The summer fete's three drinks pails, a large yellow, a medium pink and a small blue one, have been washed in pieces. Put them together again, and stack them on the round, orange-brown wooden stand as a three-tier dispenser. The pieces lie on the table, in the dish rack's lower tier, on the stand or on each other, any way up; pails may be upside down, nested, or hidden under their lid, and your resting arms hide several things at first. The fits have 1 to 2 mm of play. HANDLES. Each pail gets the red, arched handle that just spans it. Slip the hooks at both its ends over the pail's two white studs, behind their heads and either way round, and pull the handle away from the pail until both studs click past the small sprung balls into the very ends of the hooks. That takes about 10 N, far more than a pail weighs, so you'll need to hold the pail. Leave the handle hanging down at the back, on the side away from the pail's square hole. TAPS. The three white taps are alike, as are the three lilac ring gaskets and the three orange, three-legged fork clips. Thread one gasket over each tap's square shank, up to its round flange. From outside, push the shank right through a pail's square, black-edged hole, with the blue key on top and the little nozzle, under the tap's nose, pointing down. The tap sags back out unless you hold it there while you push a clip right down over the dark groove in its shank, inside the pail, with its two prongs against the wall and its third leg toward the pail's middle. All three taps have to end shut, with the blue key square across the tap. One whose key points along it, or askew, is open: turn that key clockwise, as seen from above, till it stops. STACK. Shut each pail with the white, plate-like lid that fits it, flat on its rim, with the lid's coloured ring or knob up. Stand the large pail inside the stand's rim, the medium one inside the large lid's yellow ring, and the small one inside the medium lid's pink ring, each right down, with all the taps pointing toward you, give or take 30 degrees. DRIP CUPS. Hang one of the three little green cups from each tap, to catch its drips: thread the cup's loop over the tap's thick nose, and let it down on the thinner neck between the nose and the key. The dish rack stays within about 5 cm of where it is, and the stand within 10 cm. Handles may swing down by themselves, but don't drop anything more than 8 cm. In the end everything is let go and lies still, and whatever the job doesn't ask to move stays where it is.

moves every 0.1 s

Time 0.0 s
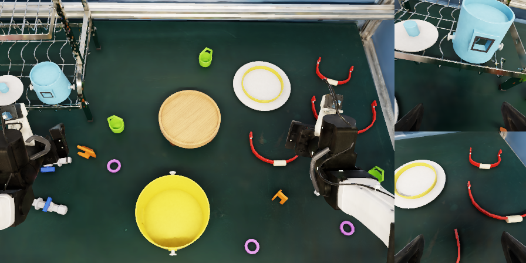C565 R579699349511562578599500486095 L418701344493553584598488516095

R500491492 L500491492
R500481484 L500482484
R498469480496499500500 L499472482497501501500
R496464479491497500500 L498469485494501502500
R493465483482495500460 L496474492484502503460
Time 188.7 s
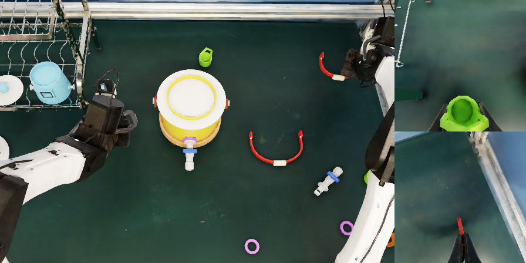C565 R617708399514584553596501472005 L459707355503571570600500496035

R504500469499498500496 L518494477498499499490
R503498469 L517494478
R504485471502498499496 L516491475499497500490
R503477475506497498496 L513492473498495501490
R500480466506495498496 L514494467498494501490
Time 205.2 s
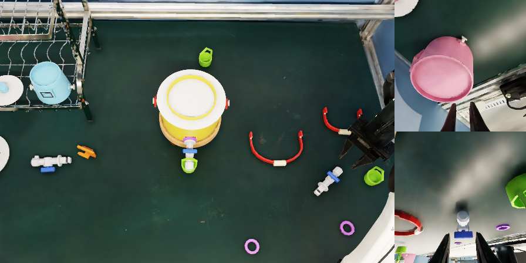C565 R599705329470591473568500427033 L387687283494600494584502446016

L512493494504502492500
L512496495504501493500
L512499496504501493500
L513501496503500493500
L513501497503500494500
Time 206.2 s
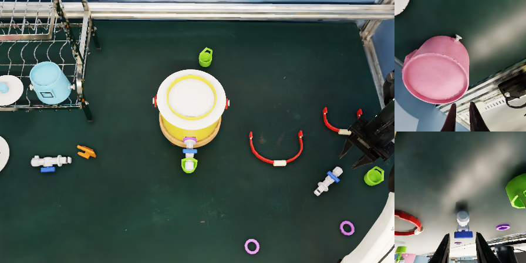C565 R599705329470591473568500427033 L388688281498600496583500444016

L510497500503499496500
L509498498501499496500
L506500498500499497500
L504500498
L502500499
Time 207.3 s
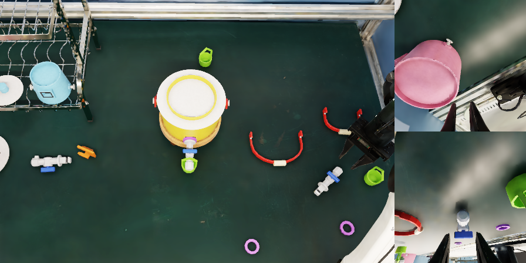C565 R599705329470591473568500427033 L392689279503600496584495446016

L496517501
L494512504
L494511505
L493509506502501502500
L495511505
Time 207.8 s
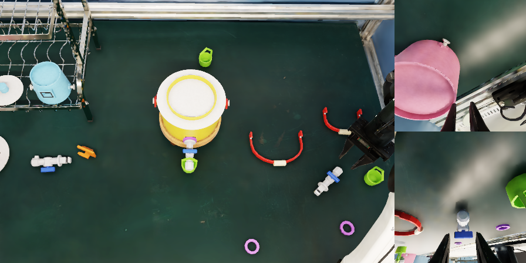C565 R599705329470591473568500427033 L392694278503600496584495446016

L495510505
L495511505
L495511505
L495511505
L495508505
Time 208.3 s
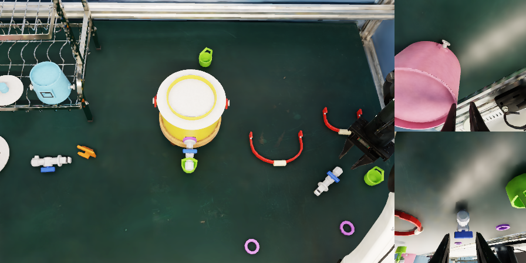C565 R599705329470591473568500427033 L392697278503600496584495446016

L496506504
L496506504
L496506504
L496506504
L497506503
L497506503
L497506503
L497506503
L497506503
L497506503
L497506503
L497506503
L497506503
L498505502
L497507503
L497510504
L497509504
L497509504
L497509504501501501483
L497509504501501501483
L500509501
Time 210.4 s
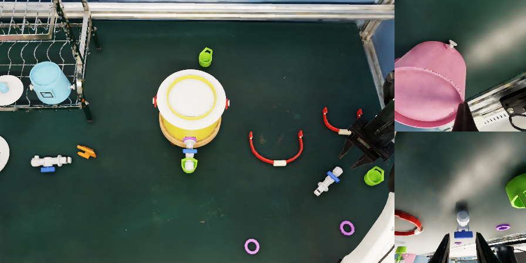C565 R599705329470591473568500427033 L390697280500600498584499446000

L503506499
L503506498499501497500
L503506498499501497500
L503506498498501497500
L503506498498501498500
L503506498498501498500
L503506498498501498500
L503504498498501498500
L503501498498501498500
L503497498498501498500
L502492499
L502483499
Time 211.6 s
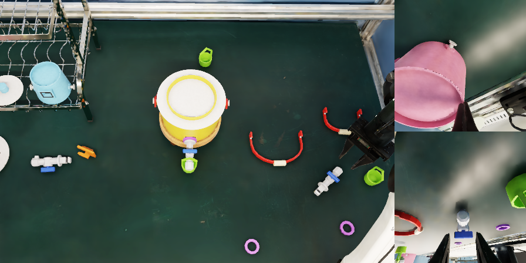C565 R599705329470591473568500427033 L390697279501600498584498446000

L502474499
L501476500
L502483500
L504490497
L503492499
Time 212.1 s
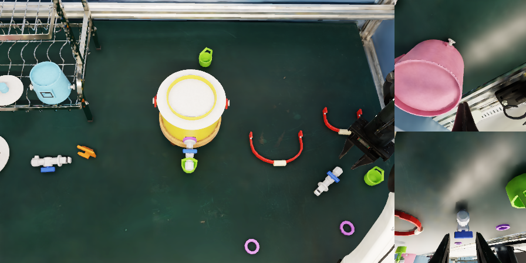C565 R599705329470591473568500427033 L391693279502600497584497446000

L501492500
L501492501
L500493501
L500495501
L500497500
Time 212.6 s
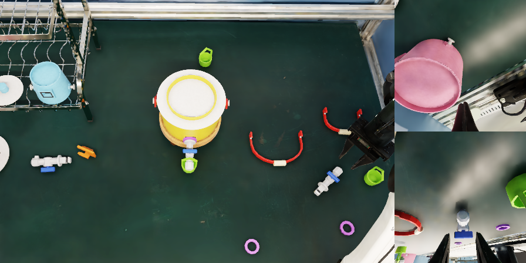C565 R599705329470591473568500427033 L391691279503600497584496446000

L500498500
hold
hold
hold
L499500501500500500516
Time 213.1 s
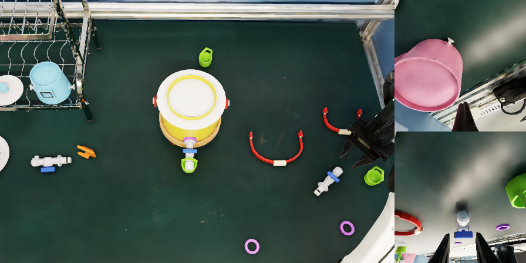C565 R599705329470591473568500427033 L391690279502600497584496446001

L499500501500500500516
L500500501500500500512
hold
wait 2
L500493500
L500484500
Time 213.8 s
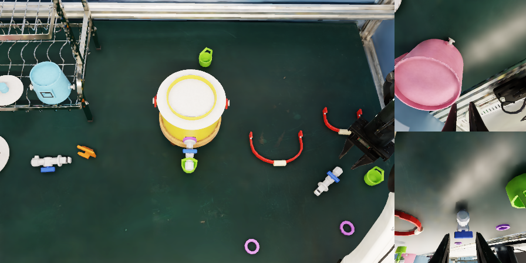C565 R599705329470591473568500427033 L391690279502600497584497446015

L500485500
L501492499
L503500496
L503501497
L502501498
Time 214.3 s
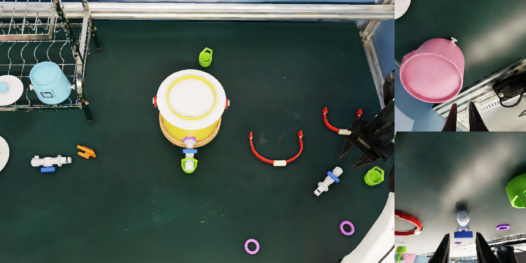C565 R599705329470591473568500427033 L390686280502600498584498446015

L502501498
L501501499
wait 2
L500505500
L500509500
L501516500
L501521500500501500500
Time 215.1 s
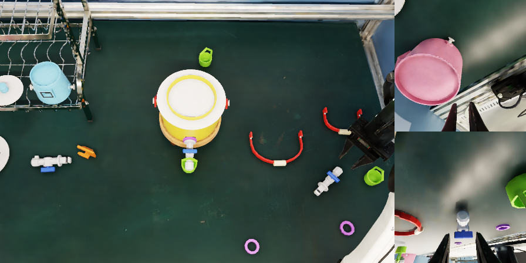C565 R599705329470591473568500427033 L391688279503600497584496446015

L500518502
L498516503
L497515504
L498516503
L498514503
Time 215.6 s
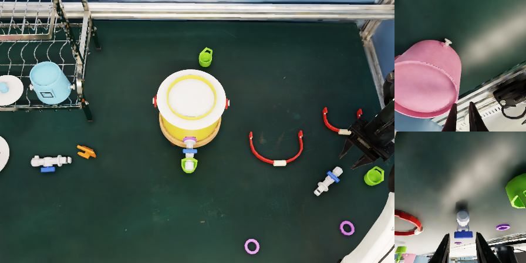C565 R599705329470591473568500427033 L391693279503600496584496445015

L497511503
L498511503
L498512502
L499513501
L499511501
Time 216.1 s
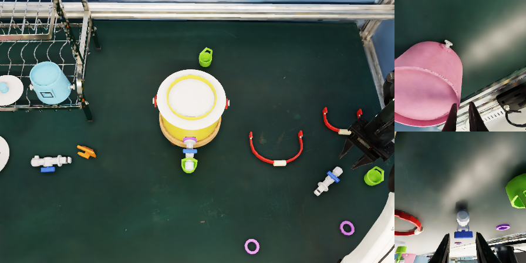C565 R599705329470591473568500427033 L391696279503600497584496445015

L499508502
L499505502
L499505501
L500505501
L500504501
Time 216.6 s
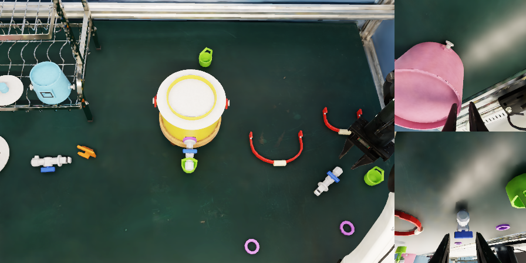C565 R599705329470591473568500427033 L391697279502600497583497445015

L500504500
L499502500
hold
hold
hold
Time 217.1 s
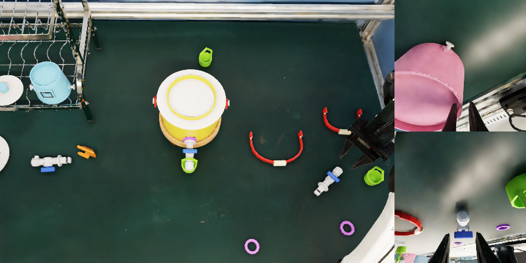C565 R599705329470591473568500427033 L391698280502600497583497445015

hold
L501501500
hold
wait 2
L500500500500500500484
L500500500500500500484
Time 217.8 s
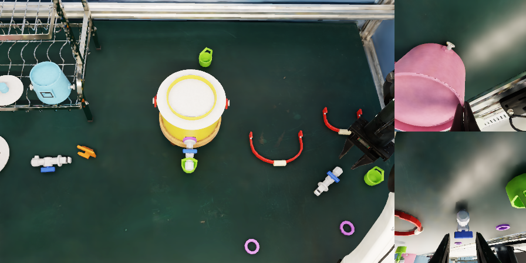C565 R599705329470591473568500427033 L391698280502600497583497445003

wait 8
L500498500
L500495500
L500491500
L500486500
L499478501
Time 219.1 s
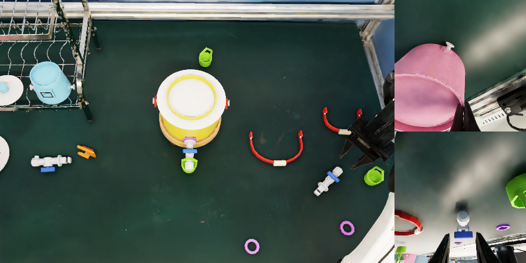C565 R599705329470591473568500427033 L391697279503600496583495445003

L498471502
L498476502
L500484500
L501490499
L500491500
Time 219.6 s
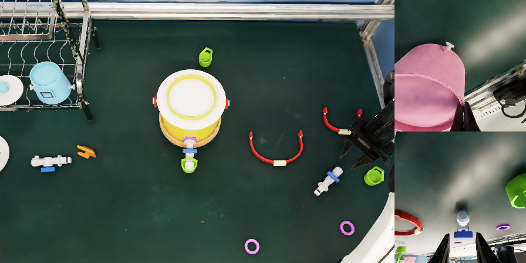C565 R599705329470591473568500427033 L391693279504600496583494445003

L498491501
L498491502502500502497
L497492503502500502497
L498495502
L499498501
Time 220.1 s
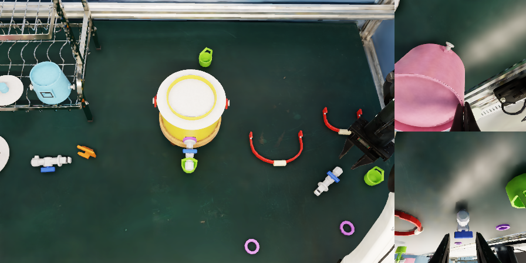C565 R599705329470591473568500427033 L391691280502600497583496445003

hold
hold
R498506498501500499500
R495511496502500498500
R494515495502500497500
R496514500504500497500
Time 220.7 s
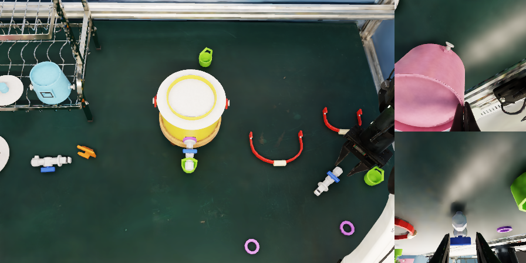C565 R597709325470591471568499427033 L391690279503600497583496445003

R499508506505500497500
R500508506504500497500
R499507505504500497500
R498508503503500498500
R498508503503499498500
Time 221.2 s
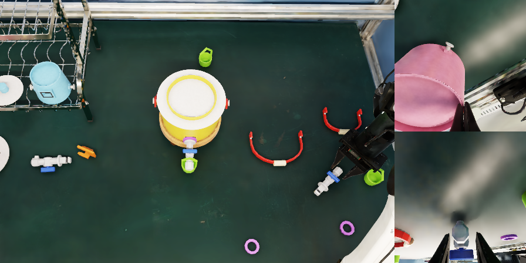C565 R596713325471591472568500427033 L391690279503600497583496445003

R499507504503499498500
R498508503503500498500
R498506503
R499504503
R500501505
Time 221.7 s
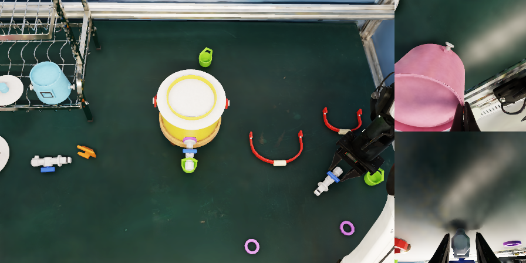C565 R596715325471592473568500427033 L391690279503600497583496445003

R500500505
R500499504
R499499503
R499499502
R500499502
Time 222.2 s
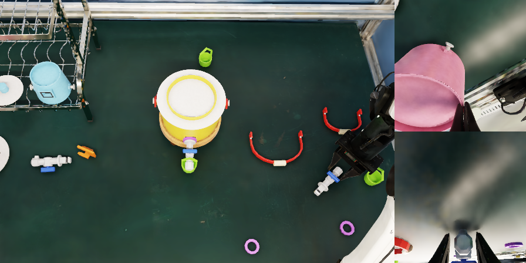C565 R596715325472592474568501427033 L391690279503600497583496445003

hold
hold
hold
R500500500500499500474
R500500500499500500474
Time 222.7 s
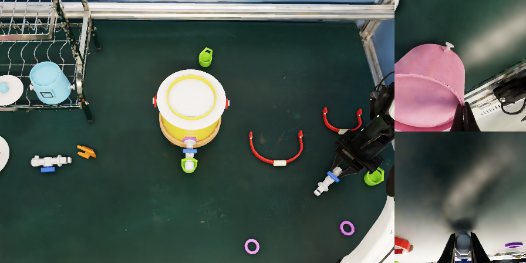C565 R596715326472593475568501427019 L391690279503600497583496445003

R500500500500500500488
R500500500500500500490
R500500500500500500490
R500500500500500500490
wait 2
R500496500
R500492500
R500481500
R500470500
R500473500
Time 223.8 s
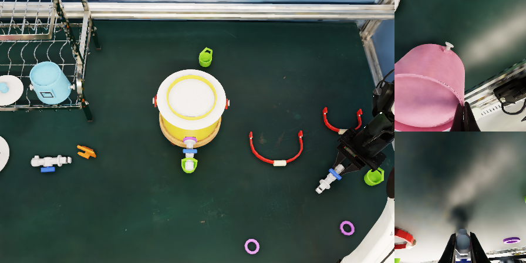C565 R596711327473593476568501427018 L391690280502600497583496445003

R499481497
R497491494497499501490
R497496494496500502490
R498496496497500501490
R499497497
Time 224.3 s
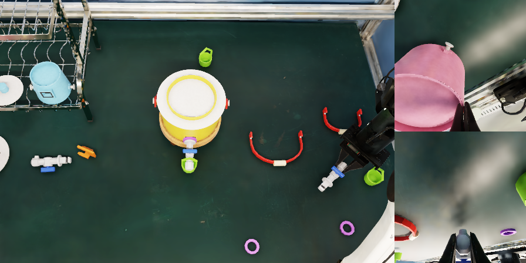C565 R596708326473593476568501427018 L391690280502600497583496445003

R499498498
hold
hold
hold
hold
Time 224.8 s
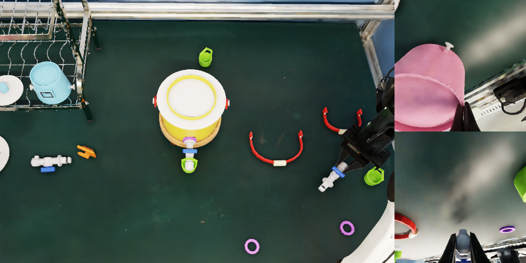C565 R596707326473593475568500427018 L391690280502600497583496445003

hold
R491500500501505499490
R483498500502511498490
R472498499503518497490
R466496500505523496490
R464496502506528497490
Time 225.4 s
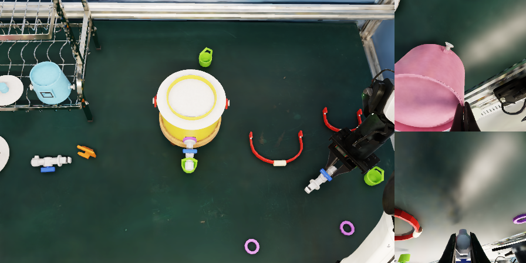C565 R589707323473593476559496420018 L391690280502600497583496445003

R464498503507530498490
R465500502506532500490
R465501501506532501490
R464501500506532503490
R464501499506532504490
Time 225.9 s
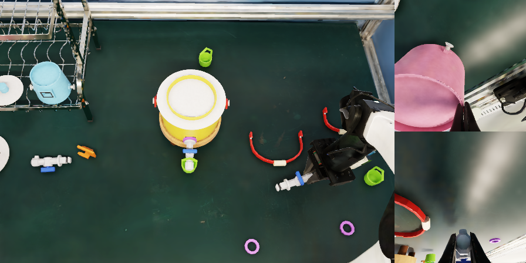C565 R573706318470595489526498404018 L391690280502600497583496445003

R464502497505532506490
R466502497504531507490
R476501502504524507490
R481502503504520507490
R483503503504518506490
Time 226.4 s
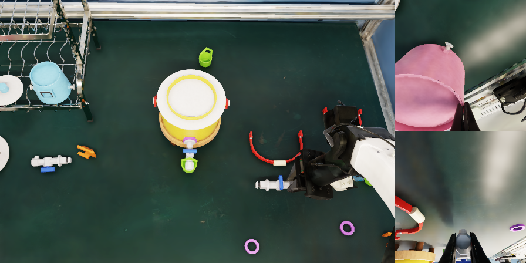C565 R563706314464593500497499400018 L391690280502600497583496445003

R485510501503513505490
R489512503503510505490
R494513507504507504490
R496513507504504503490
R497512507504502503490
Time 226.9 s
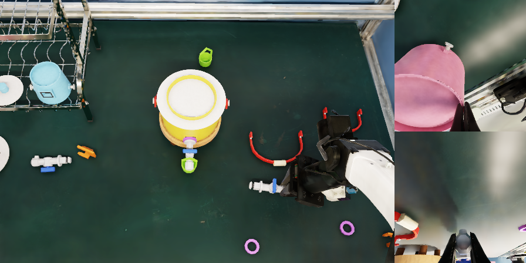C565 R560710313462593504487499401018 L391690280502600497583496445003

R497513506503501502490
R497512504503501502490
R497512503502501502490
R497513503502500502490
R497512504
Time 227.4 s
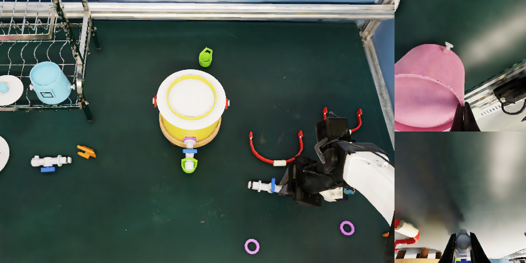C565 R560712313462592505486499401018 L391690280502600497583496445003

R497510503
R497507502502500502490
R497505502503500502490
R497505501
R498504501
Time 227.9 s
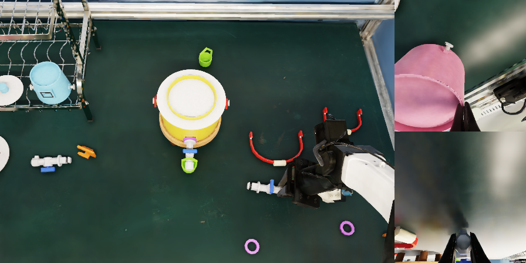C565 R559714313461592506486500401018 L391690280502600497583496445003

R499501502
R499501502
hold
hold
hold
